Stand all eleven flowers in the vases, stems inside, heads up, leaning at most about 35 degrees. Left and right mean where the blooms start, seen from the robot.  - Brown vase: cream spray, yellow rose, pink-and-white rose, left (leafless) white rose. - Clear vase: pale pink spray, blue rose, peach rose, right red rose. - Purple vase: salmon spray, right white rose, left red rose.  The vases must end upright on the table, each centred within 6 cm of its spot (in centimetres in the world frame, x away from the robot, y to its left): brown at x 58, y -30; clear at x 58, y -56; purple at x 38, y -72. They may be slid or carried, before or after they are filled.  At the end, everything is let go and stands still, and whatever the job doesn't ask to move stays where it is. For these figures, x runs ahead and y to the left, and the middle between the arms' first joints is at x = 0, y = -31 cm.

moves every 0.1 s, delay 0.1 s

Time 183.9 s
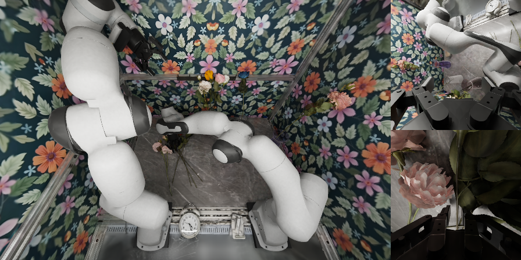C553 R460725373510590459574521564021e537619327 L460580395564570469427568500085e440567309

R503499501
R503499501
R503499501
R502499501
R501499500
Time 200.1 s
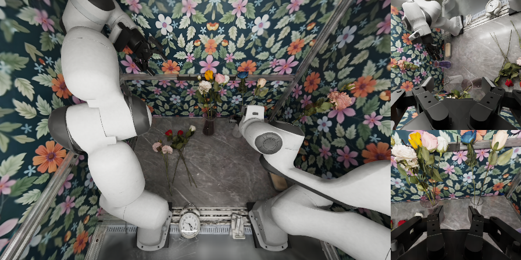C553 R553631373506557582599504491046e617573232 L460580395564570469427568500085e440567309

R470506536483507501500e467463562
R462513540480507501500e460463573
R454521542477507501500e453466582
R446530542475507501500e446471589
R438540540473507501500e441479594
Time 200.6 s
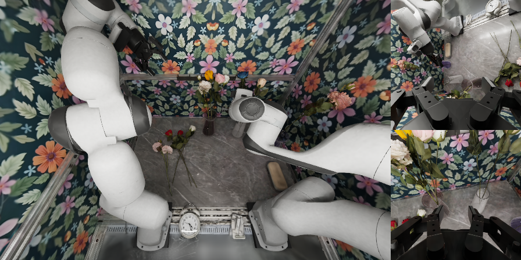C553 R545633384510574567598506479046e607563251 L460580395564570469427568500085e440567309

R431550536471506502500e436489597
R425558531470505503500e433500597
R421565525469504503500e431511595
R419570519469503504500e431521591
R418572511469502505500e432531585
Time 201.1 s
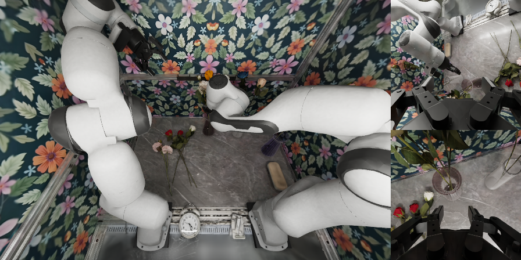C553 R522653393508593535595503469046e587559282 L460580395564570469427568500085e440567309

R419573504470501506500e436539578
R422571498471500506500e440544570
R427567494473499506500e446548562
R433560491476499507500e452548553
R440552490479499507500e459546544
